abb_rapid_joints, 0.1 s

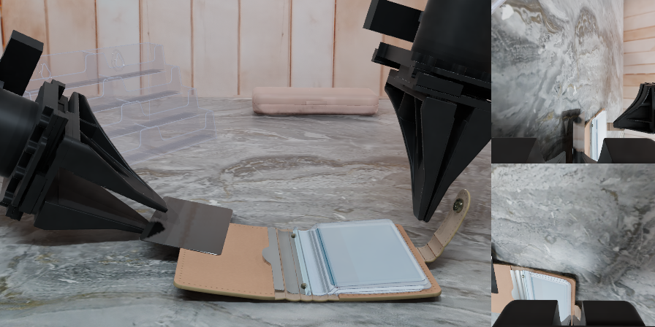R joints 19 96 59 -50 -16 18, 213 -170 38, -5 27 -96, 2 -96 -27, 1. L joints -30 105 29 42 37 -58, 238 18 19, 28 -85 -46, -2 -48 88, 17. Camera -190 -52 187, 96 0 -29, 0 -100 0
T_ROB_R: MoveAbsJ [19.1,95.8,58.5,-50.4,-15.6,17.5], vmax, fine, tool0;
T_ROB_R: g_MoveTo 1.1;
T_ROB_L: MoveAbsJ [-29.6,105.4,29.4,41.5,36.5,-58.2], vmax, fine, tool0;
T_ROB_L: g_MoveTo 17.2;

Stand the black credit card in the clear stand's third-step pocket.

T_ROB_R: g_MoveTo 3.0;
T_ROB_L: MoveAbsJ [-30.6,106.2,30.4,41.7,35.9,-58.7], vmax, fine, tool0;
T_ROB_L: g_MoveTo 18.1;
